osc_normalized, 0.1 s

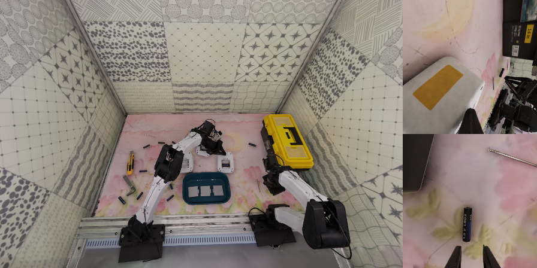R 152 -365 39, 4 -34 -94, -97 -23 4, 25. L 367 -134 65, -27 -77 -58, -27 -52 81, 0. Camera -110 63 902, 60 -7 -80, -9 -100 2

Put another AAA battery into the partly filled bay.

[0.000, 0.000, 0.000, 0.000, 0.000, 0.000, 0.44, 0.000, 0.000, 0.000, 0.000, 0.000, 0.000, 1.00]
